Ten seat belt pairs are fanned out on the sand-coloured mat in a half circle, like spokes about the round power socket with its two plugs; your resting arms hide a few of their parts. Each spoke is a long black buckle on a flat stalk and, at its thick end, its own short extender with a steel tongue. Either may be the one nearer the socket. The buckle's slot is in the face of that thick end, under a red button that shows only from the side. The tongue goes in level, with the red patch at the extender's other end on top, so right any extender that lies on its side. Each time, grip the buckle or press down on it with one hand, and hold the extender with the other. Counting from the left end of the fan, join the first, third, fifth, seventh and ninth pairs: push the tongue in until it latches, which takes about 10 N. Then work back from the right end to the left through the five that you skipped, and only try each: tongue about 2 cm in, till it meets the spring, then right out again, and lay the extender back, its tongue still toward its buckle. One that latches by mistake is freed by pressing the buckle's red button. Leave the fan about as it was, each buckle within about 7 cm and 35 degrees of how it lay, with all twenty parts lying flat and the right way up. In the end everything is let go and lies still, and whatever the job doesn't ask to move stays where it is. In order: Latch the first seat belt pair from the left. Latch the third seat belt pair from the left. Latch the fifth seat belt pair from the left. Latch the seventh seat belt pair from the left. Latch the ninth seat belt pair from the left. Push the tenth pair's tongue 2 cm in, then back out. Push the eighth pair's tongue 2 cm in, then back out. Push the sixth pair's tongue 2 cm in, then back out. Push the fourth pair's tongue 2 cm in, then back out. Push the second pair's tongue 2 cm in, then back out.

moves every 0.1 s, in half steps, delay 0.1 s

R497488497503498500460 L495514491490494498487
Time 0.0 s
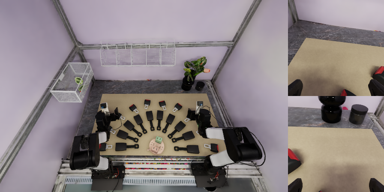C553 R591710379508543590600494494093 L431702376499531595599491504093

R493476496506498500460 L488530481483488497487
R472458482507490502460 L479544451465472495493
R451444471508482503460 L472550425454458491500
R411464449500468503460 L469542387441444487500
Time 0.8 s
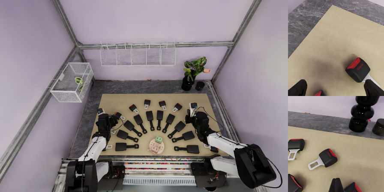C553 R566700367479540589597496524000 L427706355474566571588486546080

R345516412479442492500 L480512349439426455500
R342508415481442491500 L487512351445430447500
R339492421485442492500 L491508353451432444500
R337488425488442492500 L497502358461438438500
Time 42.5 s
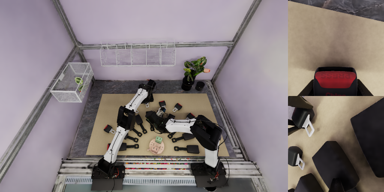C553 R506720368475569568570562464000 L497723407494595529598501517050

R623678388437496441500 L504486477504500504490
R623676388437496441500 L505470476
R623676388437496441500 L505478473501502501490
R623676388437496441500 L501486469496502501490
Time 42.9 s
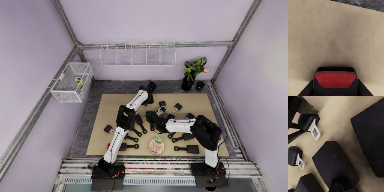C553 R506720368475569568570562464000 L497725405492595530598502518050

R623676388437496441500 L502488470494502503490
R623676388437496441500 L500488470493502504490
R623676388437496441500 L500488470493502504490
R623676388437496441500 L500488470493502504490
R624676390437496441500 L500488470494502503490
R623676388437496441500 L500488470494502503490
R623676388437496441500 L500488470493502504490
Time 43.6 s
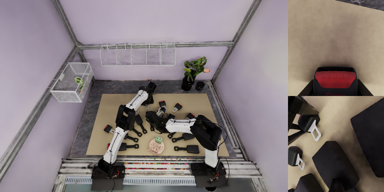C553 R506720368475569568570562464000 L497725405493595531598502518050

R623678388437496441500 L501488475494502503490
R623678388437496441500 L502488482
R623678388437496441500 L500488489
R623676388437496441500 L499488499
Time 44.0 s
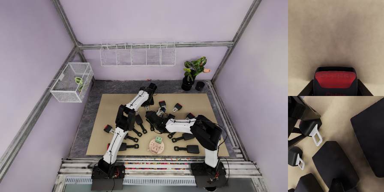C553 R506720368475569568570562464000 L497725400491596526598505517050

R623676388437496441500 L498490507
R623676388437496441500 L498490510
R623676388437496441500 L500490511
R623676388437496441500 L501490513
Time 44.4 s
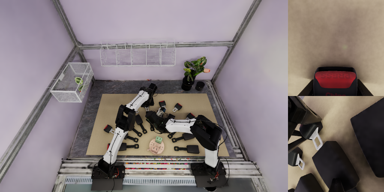C553 R506720368475569568570562464000 L497725399491596525598505516050

R623676388437496441500 L504490513
R623676388437496441500 L504492513
R623676388437496441500 L504492513
R623676388437496441500 L504492510
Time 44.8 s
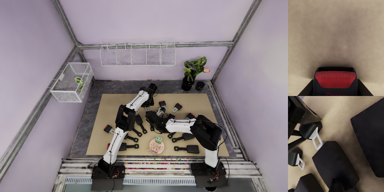C553 R506720368475569568570562464000 L498725400491596526599505517050

R623678388437496441500 L503492509
R624676390437496441500 L503494506
R623676388437496441500 L501494504
R623676388437496441500 L500496503
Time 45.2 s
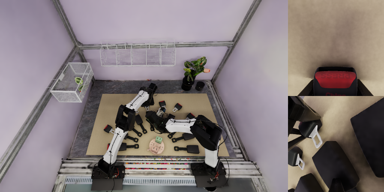C553 R506720368475569568570562464000 L498724400492596527599504516050

R623678388437496441500 L498496504
R623678388437496441500 L498496504
R623676388437496441500 L500496503
R623676388437496441500
R623676388437496441500
R623676388437496441500
R623676388437496441500
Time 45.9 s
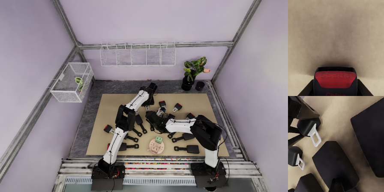C553 R506720368475569568570562464000 L498724401492596528599504517050

R623678388437496441500
R623678388437496441500 L500504497
R623676388437496441500 L503504497
R623676388437496441500 L503506494500498500490
R623676388437496441500 L503508492
R623678388437496441500 L502508490
R624676390437496441500 L500510489
R623676388437496441500 L500510492
R623676388437496441500 L499512493
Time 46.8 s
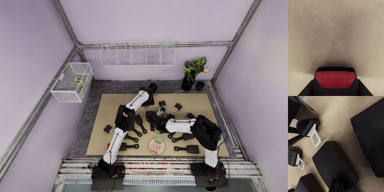C553 R506720368475569568570562464000 L498723400492595529599503516050

R623676388437496441500 L497512494
R623678388437496441500 L496512493
R623678388437496441500 L497510494
R623678388437496441500 L499506496
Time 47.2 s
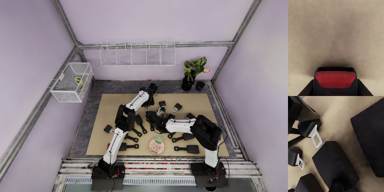C553 R506720368475569568570562464000 L498724400491596528598504517050

R623676388437496441500
R623676388437496441500
R623676388437496441500
R623676388437496441500
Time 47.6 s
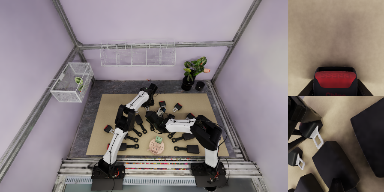C553 R506720368475569568570562464000 L498724400491596528598504518050

R623676388437496441500
R623676388437496441500 L505500506504502502490
R623676388437496441500 L509500513510504502490
R623676388437496441500 L511504509511506500490
R623676388437496441500 L510506505511506500490
R623676388437496441500 L507504496507504502490
R623676388437496441500 L506502492
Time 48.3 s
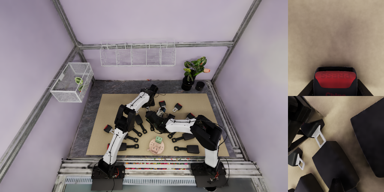C553 R506720368475569568570562464000 L499725399491594532599503517050

R623678388437496441500 L506502486
R623678388437496441500 L505502479
R623678388437496441500 L505504473497502500490
R623676388437496441500 L504506472494500500490
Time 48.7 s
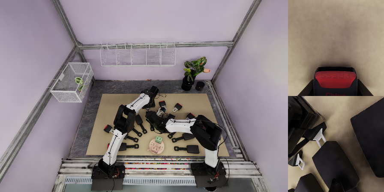C553 R506720368475569568570562464000 L500725396491594533599504515050

R623676388437496441500 L504510461487502501490
R623676388437496441500 L502514449479502501490
R624676387437496441500 L502520438472504502490
R624678387437496441500 L501524425466506502490
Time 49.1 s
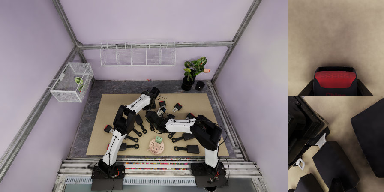C553 R506720368475569568570562464000 L501725393491594532599505515050

R623678388437496441500 L503526421465508503490
R623678388436496440500 L503530412462508503490
R623678388436496440500 L502530411460508504490
R624674390437496441500 L503532410460510504490
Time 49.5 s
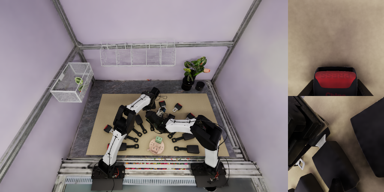C553 R506720368475569568570562464000 L501725392491595530599504515050

R623672388437496441500 L501534395453510505490
R623672388437496441500 L500538380447512508490
R624676390437496441500 L499542364442512508490
R624676390437498441500 L497544350436512510490
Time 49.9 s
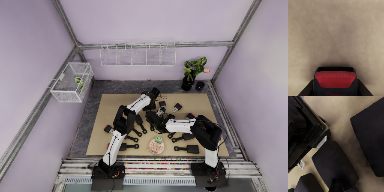C553 R506720368475569568570562464000 L501725391492595529599504515050

R624676390437498441500 L495548333430514510490
R624676390437496441500 L494552317425516513490
R623674391437496441500 L493556307420516514490
R624674390437498441500 L490560293412516517490
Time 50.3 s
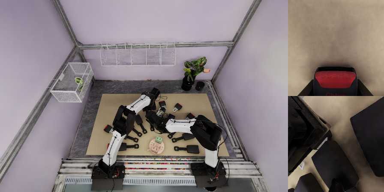C553 R506720367475569568570562464000 L501725390492596529599503515050

R624674390437498441500 L489562294413516518490
R623674391437498441500 L489562289410516518490
R623674391437498441500 L489564294413518518490
R623674391437498441500 L492564300416518518490
